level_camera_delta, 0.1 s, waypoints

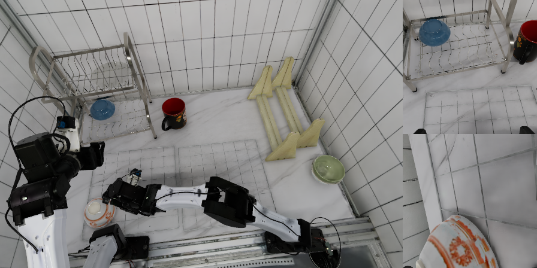R -344 819 248, -75 63 18, 62 77 -11, 89. L -348 555 330, -3 58 82, 100 0 4, 69. Camera 864, -2 83 55, 100 3 0

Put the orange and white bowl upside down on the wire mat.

R498470492498498508501 L499500500500500500501
